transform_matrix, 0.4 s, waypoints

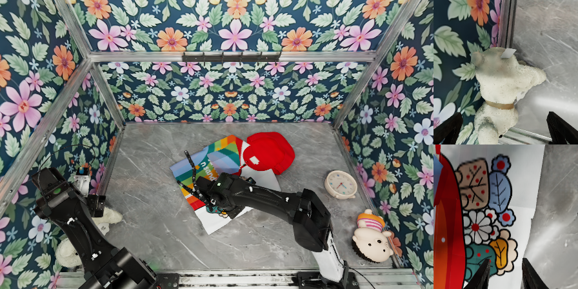R 252 10 83, 30 -24 -92, -78 -63 -9, 38. L 197 506 195, 30 29 -91, 10 -96 -27, 94. Camera -94 77 902, 61 -1 -79, -1 -100 0
right matrix: 0.558 -0.776 0.296 0.252 -0.742 -0.625 -0.241 0.010 0.372 -0.085 -0.924 0.083; gripper: 0.038
left matrix: 0.947 0.105 0.302 0.197 0.012 -0.956 0.292 0.506 0.320 -0.273 -0.907 0.195; gripper: 0.094

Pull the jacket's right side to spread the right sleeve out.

right matrix: 0.549 -0.809 0.212 0.234 -0.747 -0.588 -0.310 -0.003 0.375 0.011 -0.927 0.081; gripper: 0.037
left matrix: 0.994 0.030 0.109 0.164 -0.003 -0.957 0.289 0.517 0.112 -0.288 -0.951 0.198
